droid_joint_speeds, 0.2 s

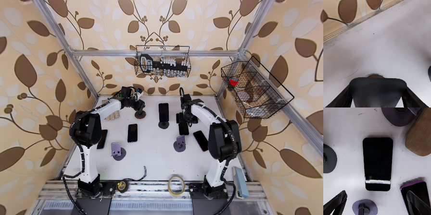R joints 14 110 85 -55 3 14, 391 -215 96, 20 0 -98, 0 -100 0, 91. L joints -15 125 99 -25 17 14, 539 115 113, 52 -43 -74, -59 -81 5, 68. Camera -59 -56 801, 64 1 -77, 1 -100 0

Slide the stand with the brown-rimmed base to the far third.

[0.00, 0.00, 0.00, 0.00, 0.00, 0.00, 0.00, 0.09, 0.24, 0.06, 0.46, 0.01, 0.10, 0.41]
